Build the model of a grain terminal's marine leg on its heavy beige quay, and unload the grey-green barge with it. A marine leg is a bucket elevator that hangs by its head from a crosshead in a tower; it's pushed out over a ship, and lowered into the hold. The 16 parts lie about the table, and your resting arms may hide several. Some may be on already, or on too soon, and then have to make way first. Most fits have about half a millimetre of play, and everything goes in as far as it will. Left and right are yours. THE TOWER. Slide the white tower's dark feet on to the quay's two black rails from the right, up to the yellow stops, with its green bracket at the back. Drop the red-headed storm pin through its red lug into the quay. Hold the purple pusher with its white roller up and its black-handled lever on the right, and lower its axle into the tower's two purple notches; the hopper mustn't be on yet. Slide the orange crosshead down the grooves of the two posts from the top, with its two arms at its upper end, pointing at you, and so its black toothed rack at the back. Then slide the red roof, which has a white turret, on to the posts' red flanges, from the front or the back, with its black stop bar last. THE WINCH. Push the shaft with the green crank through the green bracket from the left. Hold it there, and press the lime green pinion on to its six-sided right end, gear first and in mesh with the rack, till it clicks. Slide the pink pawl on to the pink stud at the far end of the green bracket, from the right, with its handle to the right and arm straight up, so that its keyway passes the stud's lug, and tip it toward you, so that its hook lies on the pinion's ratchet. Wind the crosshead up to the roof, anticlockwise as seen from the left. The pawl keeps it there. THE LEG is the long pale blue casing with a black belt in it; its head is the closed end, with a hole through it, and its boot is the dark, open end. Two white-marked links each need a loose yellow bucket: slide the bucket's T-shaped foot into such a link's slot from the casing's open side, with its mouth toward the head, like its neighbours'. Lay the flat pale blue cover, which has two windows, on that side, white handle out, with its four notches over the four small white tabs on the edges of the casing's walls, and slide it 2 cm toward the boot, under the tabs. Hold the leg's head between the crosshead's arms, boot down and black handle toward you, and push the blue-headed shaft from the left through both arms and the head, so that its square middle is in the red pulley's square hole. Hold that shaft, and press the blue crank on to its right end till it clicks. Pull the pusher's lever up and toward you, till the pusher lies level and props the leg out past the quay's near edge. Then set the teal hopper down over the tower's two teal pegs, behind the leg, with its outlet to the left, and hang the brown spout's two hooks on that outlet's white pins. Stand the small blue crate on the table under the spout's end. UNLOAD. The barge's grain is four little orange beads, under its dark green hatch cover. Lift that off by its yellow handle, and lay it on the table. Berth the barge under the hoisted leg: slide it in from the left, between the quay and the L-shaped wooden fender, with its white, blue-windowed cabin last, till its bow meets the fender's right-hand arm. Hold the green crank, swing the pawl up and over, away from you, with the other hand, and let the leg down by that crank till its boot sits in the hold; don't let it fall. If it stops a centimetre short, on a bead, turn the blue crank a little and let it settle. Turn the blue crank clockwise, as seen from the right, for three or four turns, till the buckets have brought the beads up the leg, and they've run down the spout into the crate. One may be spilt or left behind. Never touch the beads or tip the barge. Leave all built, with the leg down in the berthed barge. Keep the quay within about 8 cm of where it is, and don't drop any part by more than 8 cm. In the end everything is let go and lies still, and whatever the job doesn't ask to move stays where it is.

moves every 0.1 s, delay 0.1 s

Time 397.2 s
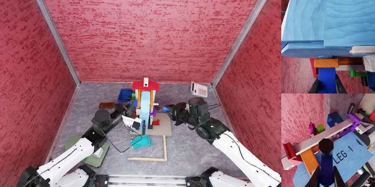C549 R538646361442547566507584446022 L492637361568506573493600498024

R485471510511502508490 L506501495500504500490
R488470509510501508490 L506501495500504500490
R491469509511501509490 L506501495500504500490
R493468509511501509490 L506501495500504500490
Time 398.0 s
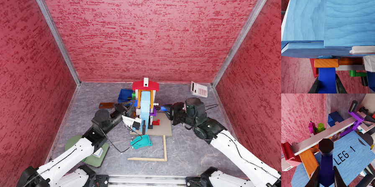C549 R536646362442546567506585447022 L492637361568506573493600498024

R494474506509500507490 L506501495500504500490
R495477505507500505490 L506501495500504500490
R497482504506500504490 L506501495500504500490
R498487502504500503490 L506501495500504500490
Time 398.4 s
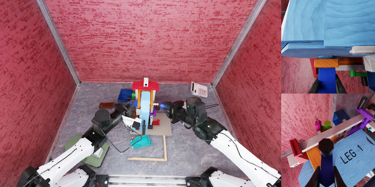C549 R534642363441539570501588452022 L492637361568506573493600498024

R499495501 L506501495500504500490
L506501495500504500490
R500502499 L506501495500504500490
R500502499 L506501495500504500490
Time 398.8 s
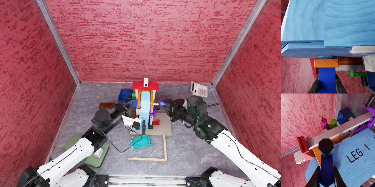C549 R534639364440536571499589455022 L492637361568506573493600498024

R500502499 L506501495500504500490
R500502499 L506501495500504500490
R501502499 L506501495500504500490
R501502499 L506501495500504500490
R501502499 L506501495500504500490
R501502499 L506501495500504500490
R501502499 L506501495500504500490
R500502499 L506501495500504500490
R500502499 L506501495500504500490
R501502499 L506501495500504500490
R498503498501499499490 L506501495500504500490
R495504497503498499490 L506501495500504500490
R495505497503498499490 L506501495500504500490
R497504499503498499490 L506501495500504500490
R500501501503499499490 L506501495500504500490
R500499502503500500490 L506501495500504500490
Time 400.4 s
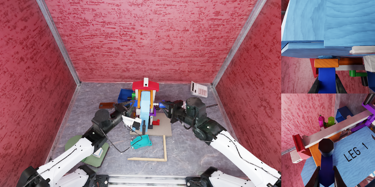C549 R533640362439536570500589454022 L492637361568506573493600498024

R499499501503500500490 L506501495500504500490
R499500501503500500490 L506501495500504500490
L506501495500504500490
L506501495500504500490
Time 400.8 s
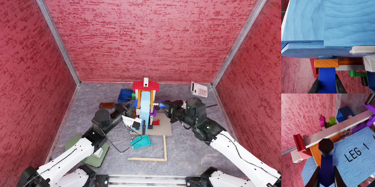C549 R533640363439535571500590456022 L493637361568506573493600498024

L506501495500504500490
L506501495500504500490
L506501495500504500490
L506501495500504500490
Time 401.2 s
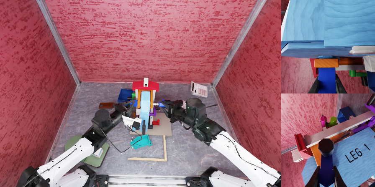C549 R533640363439534571500590457022 L493637361568506573493600498024

L506501495500504500490
R500500500 L506501495500504500490
R499500500 L506501495500504500490
R498500500 L506501495500504500490
R497499501 L506501495500504500490
R496499501500500500490 L506501495500504500490
R496499502 L506501495500504500490
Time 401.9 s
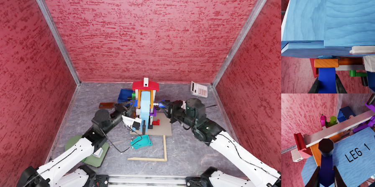C549 R532640363439534571500590457022 L493637361568506573493600498024

R497499502 L506501495500504500490
R498499503 L506501495500504500490
R498499503 L506501495500504500490
R498499503 L506501495500504500490
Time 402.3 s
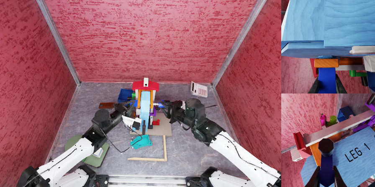C549 R532640362439534571501591458022 L493637361568506573493600498024

R498499503 L506501495500504500490
R498499503 L506501495500504500490
R499498502 L506501495500504500490
R499497501 L506501495500504500490
R498497500 L506501495500504500490
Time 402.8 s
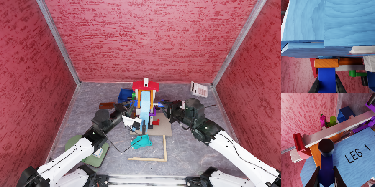C549 R532640363439534572500591458022 L493637361568506573493600498024

R497497500 L506501495500504500490
R497498499 L506501495500504500490
R497499499 L506501495500504500490
R496499500 L506501495500504500490
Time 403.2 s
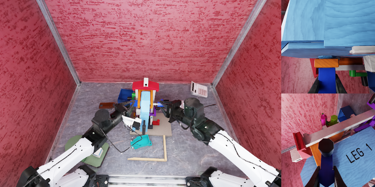C549 R531640363439534571501591458022 L493637361568506573493600498024

R495499499 L506501495500504500490
R493499499500499501490 L506501495500504500490
R493499499 L506501495500504500490
R491499499 L506501495500504500490
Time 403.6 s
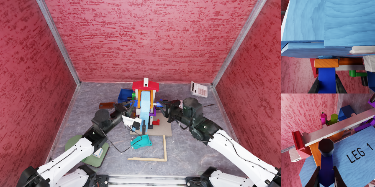C549 R529640363439534571501591458022 L493637361568506573493600498024

R490499499 L506501495500504500490
R490499498 L506501495500504500490
R488498499500498502490 L506501495500504500490
R487498498500497502490 L506501495500504500490
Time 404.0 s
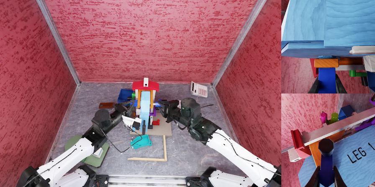C549 R528640363440534572501591458022 L492637361568506573493600498024

R486498497500496502490 L506501495500504500490
R485497497500496502490 L506501495500504500490
R483497496500495503490 L506501495500504500490
R485497496500495503490 L506501494500504500490
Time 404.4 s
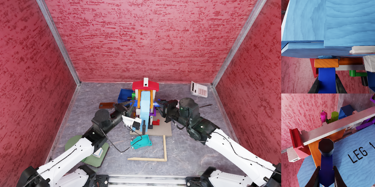C549 R526640363440534573501591458022 L492637361568506573493600498024

R487497496500495503490 L506501494500504500490
R488497495500495503490 L506501494500504500490
R488497495500495503490 L506501494500504500490
R488497495500495503490 L506501494500504500490
R488497496500495503490 L506501494500504500490
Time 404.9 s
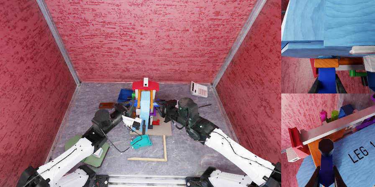C549 R526640363440534572501591458022 L492637361568506573493600498024

R489497496500495503490 L506501494500504500490
R489497496500495502490 L506501494500504500490
R490497495501495502490 L506501494500504500490
R488496494501494503490 L509502492499506500490
R487495493501493503490 L511502490499508500490
R486495493501493503490 L512502489499509500490
R484493491501492504490 L512502489499509500490
R483492490501491504490 L512502489499509500490
R481491488501490505490 L512502489499509500490
R479490487501489505490 L512502489499509500490
R480490487501489505490 L512502489499508500490
R480490487502489505490 L512502489499508500490
R480490487501489505490 L512502489499509500490
R480490487501489505490 L512502489499508500490
R480490487501489505490 L512502489499508500490
R480490487501489505490 L512502489499509500490
R480490487502489505490 L512502489499508500490
R480490487502489505490 L512502489499508500490
R480490487501489505490 L512502489499508500490
R480490487501489505490 L512502489499508500490
R478489486502488505490 L512502489499508500490
R476489484502487505490 L512502489499508500490
R476489484502487505490 L512502489499508500490
R476489484502488505490 L512502489499508500490
